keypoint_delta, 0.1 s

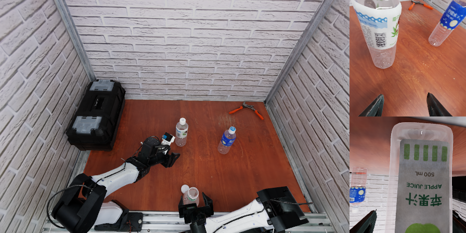R 94 794 206, -9 50 86, -99 6 -14, 88. L 10 788 413, 66 54 52, 71 -23 -66, 61. Camera 897, 2 78 63, 100 -2 0

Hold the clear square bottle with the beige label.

R496495499475507498507495500 L500500500497501503503499497
